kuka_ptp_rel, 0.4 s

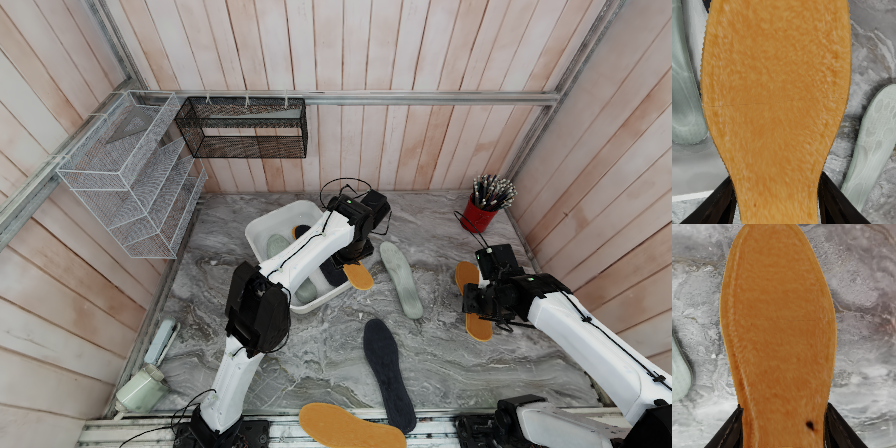R joints 8 70 48 -49 10 20, 257 -298 100, 33 -12 -94, -24 -97 4, 56. L joints -41 129 125 -76 -11 -64, 380 22 130, 25 4 -97, 41 -91 7, 57. Camera -51 61 801, 63 -1 -77, -2 -100 0

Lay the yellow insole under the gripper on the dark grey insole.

R: PTP_REL {A1 6.50, A2 4.99, A3 7.21, A4 -2.36, A5 0.30, A6 0.23}
R: GRIP(15.3)
L: PTP_REL {A1 5.67, A2 -1.45, A3 -1.99, A4 -0.76, A5 0.14, A6 2.86}
L: GRIP(17.0)
